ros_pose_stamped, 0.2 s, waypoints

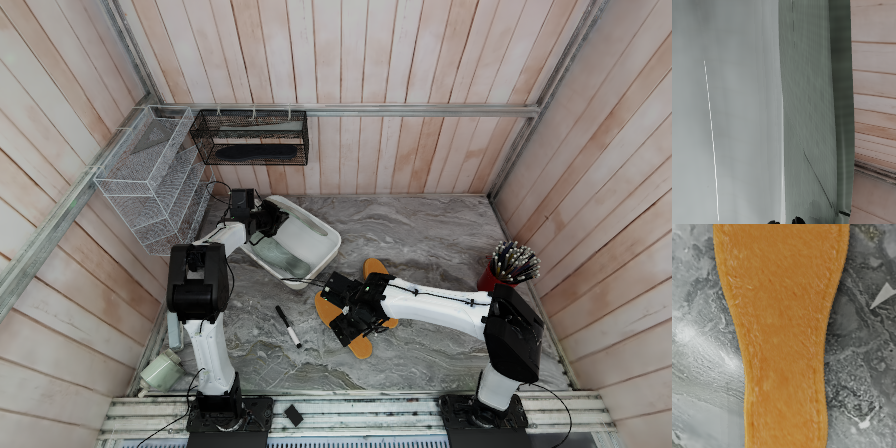R 188 1 93, 15 10 -98, 59 -81 0, 87. L 543 211 131, 65 -54 -54, 43 -34 84, 5. Camera -122 49 892, 64 0 -77, -1 -100 0
right_pose: {position: {x: 0.1881, y: 0.0007, z: 0.0930}, orientation: {x: -0.947, y: -0.308, z: -0.085, w: 0.027}}
right_gripper: {position: 0.0874}
left_pose: {position: {x: 0.5434, y: 0.2107, z: 0.1311}, orientation: {x: 0.793, y: 0.379, z: 0.200, w: 0.433}}
left_gripper: {position: 0.0054}

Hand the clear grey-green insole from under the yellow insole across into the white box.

right_pose: {position: {x: 0.1882, y: 0.0009, z: 0.0925}, orientation: {x: -0.947, y: -0.307, z: -0.086, w: 0.027}}
right_gripper: {position: 0.0867}
left_pose: {position: {x: 0.5434, y: 0.2112, z: 0.1289}, orientation: {x: 0.794, y: 0.377, z: 0.195, w: 0.435}}
left_gripper: {position: 0.0000}
